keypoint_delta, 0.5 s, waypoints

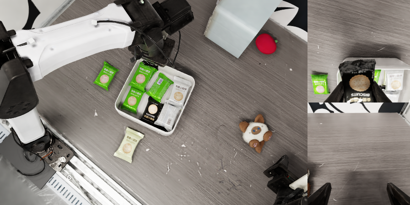R 391 710 -10, 58 49 65, 75 -2 -66, 85. L 2 650 299, 8 98 18, 91 0 -41, 38. Camera 763, 0 97 24, 100 0 0

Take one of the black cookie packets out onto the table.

R500500500 L529510566496500499506500498
